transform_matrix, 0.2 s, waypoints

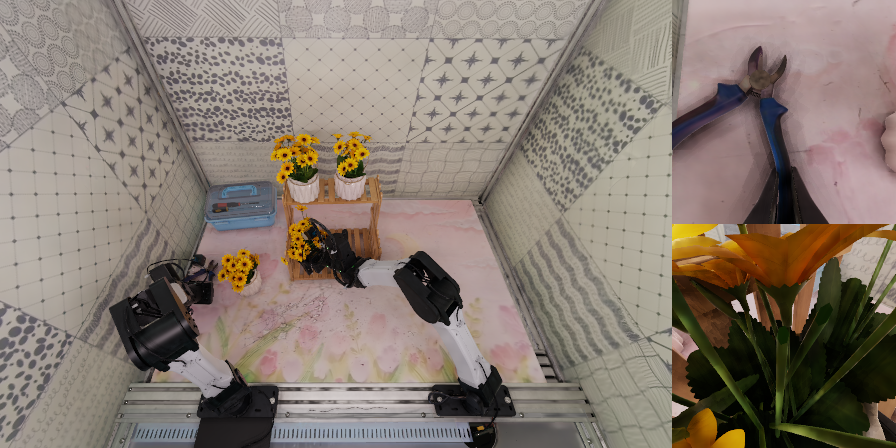R 439 146 65, 59 69 -42, 76 -65 1, 94. L 318 477 17, 58 -3 -81, -4 -100 1, 11. Camera -108 57 884, 63 -1 -78, 0 -100 0
right matrix: 0.266 0.764 0.588 0.439 0.324 -0.645 0.692 0.146 0.908 0.007 -0.419 0.065; gripper: 0.094
left matrix: 0.812 -0.044 0.582 0.318 -0.030 -0.999 -0.033 0.477 0.583 0.010 -0.812 0.017; gripper: 0.011

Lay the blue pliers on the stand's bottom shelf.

right matrix: 0.272 0.763 0.586 0.438 0.321 -0.646 0.693 0.147 0.907 0.000 -0.420 0.064; gripper: 0.092
left gripper: 0.000
